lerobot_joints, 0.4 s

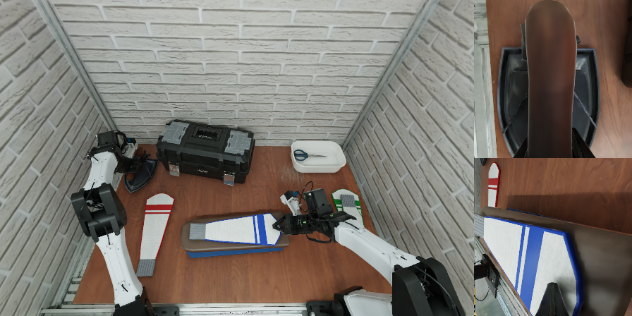R joints 16 78 40 -24 -38 17, 257 -126 96, 19 70 -68, 22 -71 -67, 0. L joints 19 140 126 -52 11 23, 549 459 68, 43 -6 -90, -10 -99 2, 27. Camera -44 44 864, 63 -4 -78, -3 -100 2
{"right_j1.pos": 15.8, "right_j2.pos": 77.5, "right_j3.pos": 40.4, "right_j4.pos": -23.8, "right_j5.pos": -38.5, "right_j6.pos": 17.4, "right_grip.pos": 0, "left_j1.pos": 18.9, "left_j2.pos": 140.1, "left_j3.pos": 125.6, "left_j4.pos": -52.1, "left_j5.pos": 11.2, "left_j6.pos": 22.5, "left_grip.pos": 29}

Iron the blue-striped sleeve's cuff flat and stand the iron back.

{"right_j1.pos": 15.9, "right_j2.pos": 78.4, "right_j3.pos": 39.8, "right_j4.pos": -24.9, "right_j5.pos": -37.1, "right_j6.pos": 17.2, "right_grip.pos": 0, "left_j1.pos": 22.6, "left_j2.pos": 125.0, "left_j3.pos": 120.6, "left_j4.pos": -63.4, "left_j5.pos": 12.5, "left_j6.pos": 23.9, "left_grip.pos": 0}
